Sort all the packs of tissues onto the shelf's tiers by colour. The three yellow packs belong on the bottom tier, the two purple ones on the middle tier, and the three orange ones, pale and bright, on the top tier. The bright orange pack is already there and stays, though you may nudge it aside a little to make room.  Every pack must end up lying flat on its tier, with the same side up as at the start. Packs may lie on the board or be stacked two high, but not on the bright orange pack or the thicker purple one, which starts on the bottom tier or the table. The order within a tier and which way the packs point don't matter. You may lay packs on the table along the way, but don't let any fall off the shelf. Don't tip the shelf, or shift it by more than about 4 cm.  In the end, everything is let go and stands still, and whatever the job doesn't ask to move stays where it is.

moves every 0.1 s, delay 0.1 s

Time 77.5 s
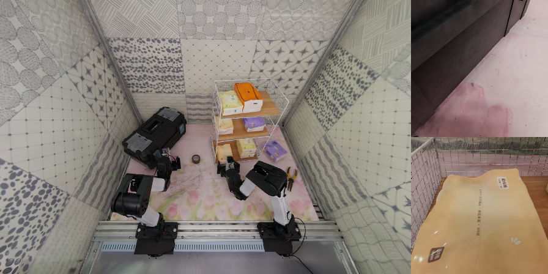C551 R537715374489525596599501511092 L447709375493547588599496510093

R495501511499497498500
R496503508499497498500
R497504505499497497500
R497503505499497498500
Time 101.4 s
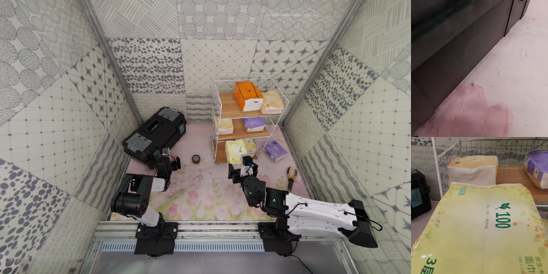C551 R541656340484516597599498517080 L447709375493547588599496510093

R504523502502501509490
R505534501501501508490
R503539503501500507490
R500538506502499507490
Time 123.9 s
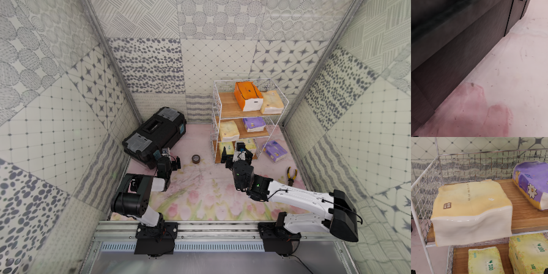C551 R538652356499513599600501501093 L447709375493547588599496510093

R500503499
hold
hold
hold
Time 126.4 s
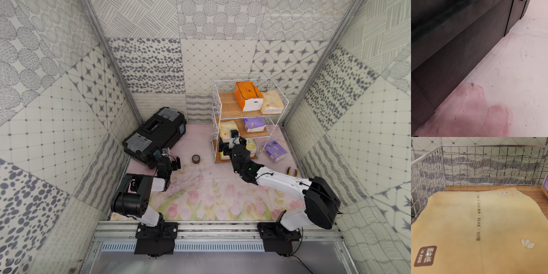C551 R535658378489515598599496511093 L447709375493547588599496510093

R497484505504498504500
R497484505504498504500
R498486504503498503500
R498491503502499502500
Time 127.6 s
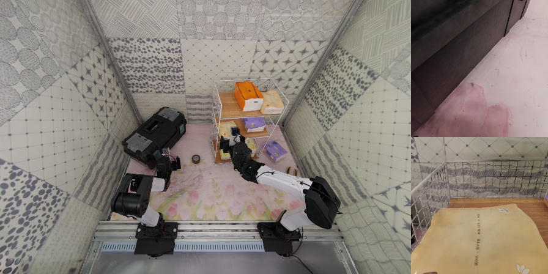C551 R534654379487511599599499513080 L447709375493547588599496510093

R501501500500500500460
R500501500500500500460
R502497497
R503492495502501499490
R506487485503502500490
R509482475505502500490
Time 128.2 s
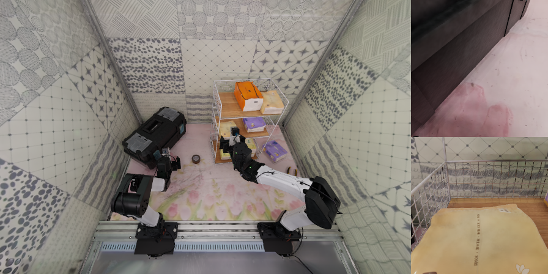C551 R534654379487511599599498513080 L447709375493547588599496510093

R515480463505503500490
R519480454505504500490
R518484463504505500490
R519490463502505499490
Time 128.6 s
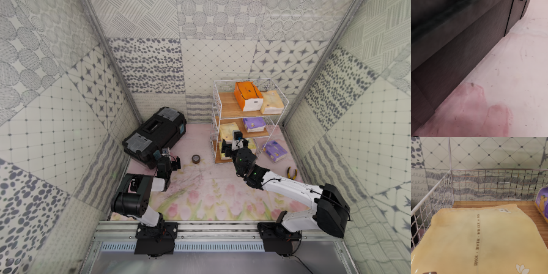C551 R536648370486506599599498514080 L447709375493547588599496510093

R520497462500505497490
R520501457499505496490
R520497455499504496490
R520495455498504496490
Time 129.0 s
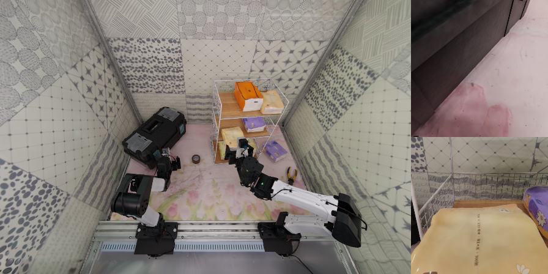C551 R539645358487505599599498513080 L447709375493547588599496510093

R519497457498504495490
R514483463497503494490
R510470470495501493490
R505450482495501494490
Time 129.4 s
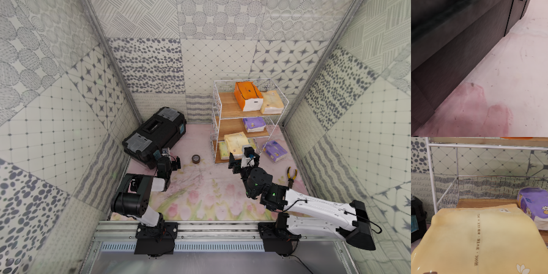C551 R541640345486505599599495515080 L447709375493547588599496510093

R504435489496501497490
R505435494495502497490
R501445496494501493490
R497449496493499492490
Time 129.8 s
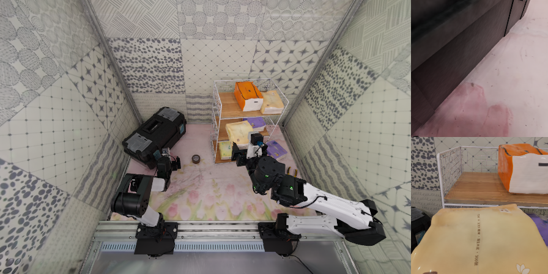C551 R540615342485506599599498515080 L447709375493547588599496510093

R496449495494498492490
R492449506495496495490
R489453518496495498490
R489475531497495498490
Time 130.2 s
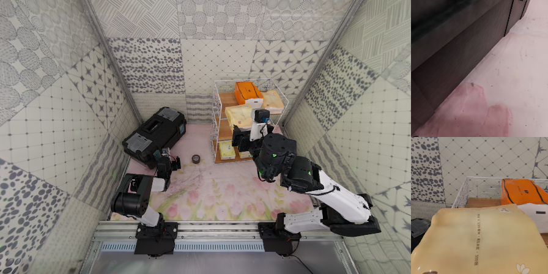C551 R537592343483508598599499517080 L447709375493547588599496510093

R490495538497496498490
R489508538498495497490
R489508538499495498490
R492504537500496499490
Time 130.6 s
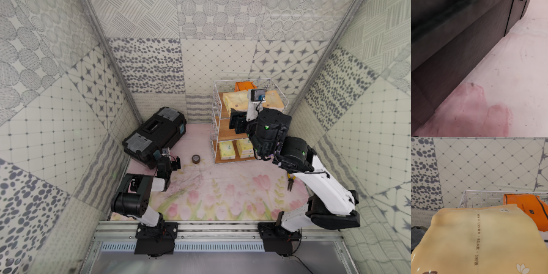C551 R535589357484511598599499517080 L447709375493547588599496510093

R495499535501498501490
R496494523502498502490
R497493518502498502490
R498493515502498502490
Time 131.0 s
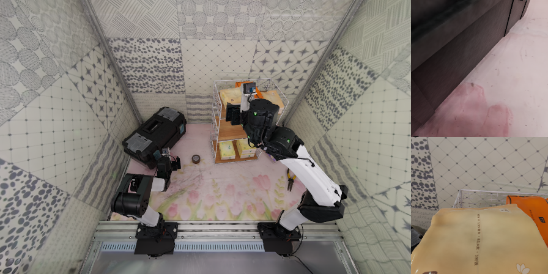C551 R533592369484513598599497517080 L447709375493547588599496510093

R500492516502500502490
R500494515
R499495512
R499496509
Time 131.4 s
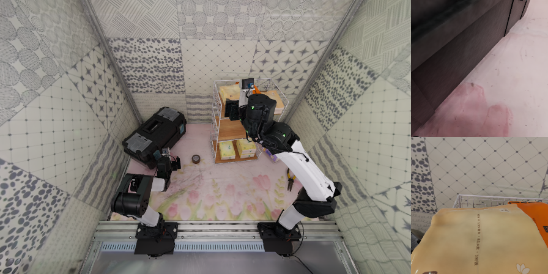C551 R533592375484513598599498516080 L447709375493547588599496510093

R500495507
R501494507
R501493507502500502490
R500493507502500502490
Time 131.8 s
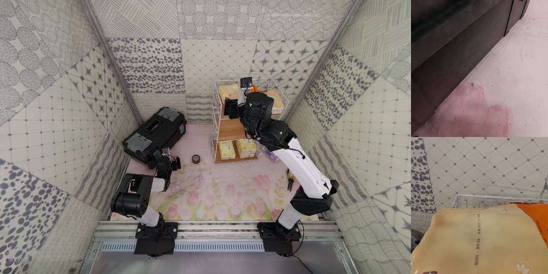C551 R533593378484513598599497516080 L447709375493547588599496510093

R500493504502500502490
R500494501
R501494499
R501493499
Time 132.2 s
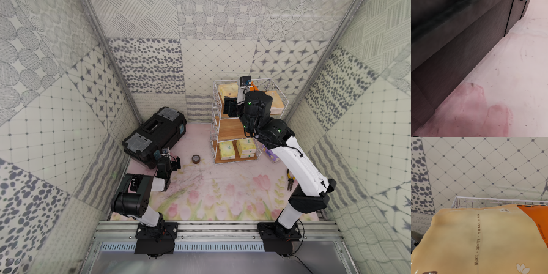C551 R533593380484513598599498516080 L447709375493547588599496510093

R501493499
R502493499
R501494499
R501496499
R501496499
R501497499
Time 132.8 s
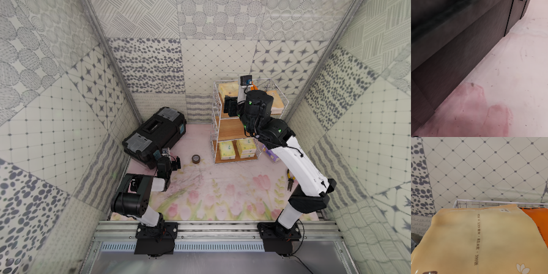C551 R533592380484512598599499516080 L447709375493547588599496510093

R501498499
hold
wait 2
R500506501502500502490
R499512502504500504490
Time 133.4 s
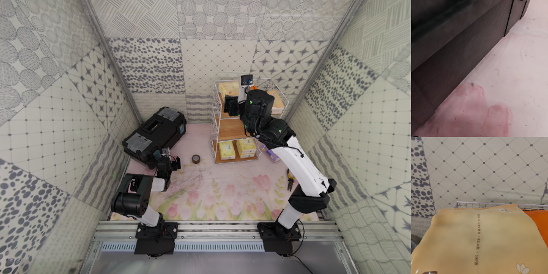C551 R533591380484511598599499516080 L447709375493547588599496510093

R500524502503500503490
R502524500503500503490
R504520499504500504490
R505518498504500504490
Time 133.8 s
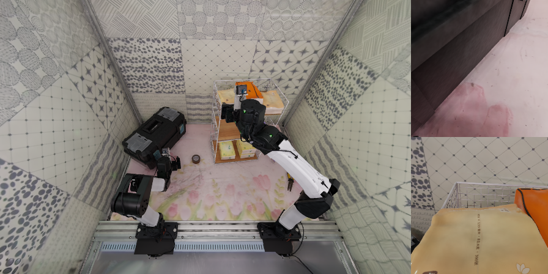C551 R532603382484513598599498516080 L447709375493547588599496510093

R504522498502500502490
R504523498501500501490
R504514497
R504506496
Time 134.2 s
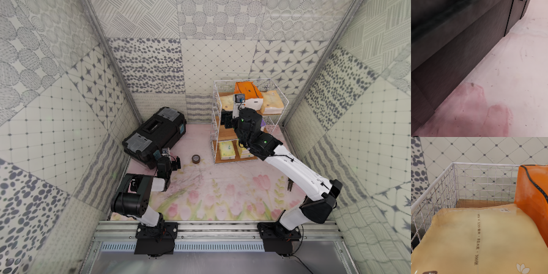C551 R532611382484511598599499516080 L447709375493547588599496510093

R504505497
R504504497499500499514
R504504497499500499514
R504504496499500499512
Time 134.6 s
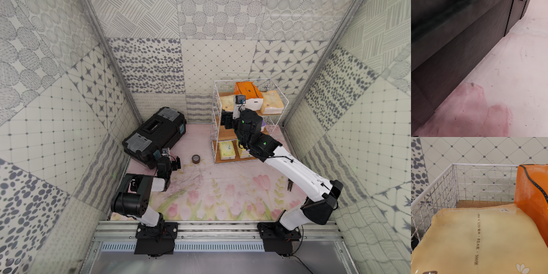C551 R532612382485510598599500515086 L447709375493547588599496510093

R501505496
R501505496
R501504497
R503504491
